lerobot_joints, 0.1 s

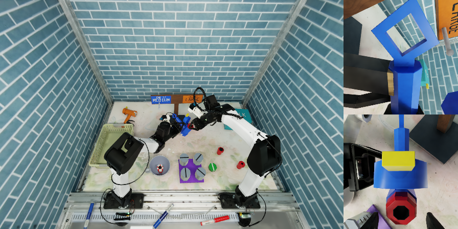R joints 23 102 91 -52 -24 -13, 368 -73 191, 21 54 -81, 70 -67 -27, 55. L joints -35 107 49 43 8 -70, 405 -9 143, 70 -66 -25, -4 -39 92, 23. Camera -128 61 883, 64 -1 -77, 0 -100 1
{"right_j1.pos": 22.8, "right_j2.pos": 102.4, "right_j3.pos": 90.8, "right_j4.pos": -52.0, "right_j5.pos": -24.5, "right_j6.pos": -12.9, "right_grip.pos": 58, "left_j1.pos": -35.1, "left_j2.pos": 106.7, "left_j3.pos": 49.4, "left_j4.pos": 42.8, "left_j5.pos": 7.9, "left_j6.pos": -69.8, "left_grip.pos": 24}

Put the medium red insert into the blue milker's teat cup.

{"right_j1.pos": 22.2, "right_j2.pos": 100.4, "right_j3.pos": 91.3, "right_j4.pos": -53.6, "right_j5.pos": -24.3, "right_j6.pos": -13.3, "right_grip.pos": 59, "left_j1.pos": -35.0, "left_j2.pos": 107.1, "left_j3.pos": 49.3, "left_j4.pos": 43.2, "left_j5.pos": 8.1, "left_j6.pos": -69.9, "left_grip.pos": 0}
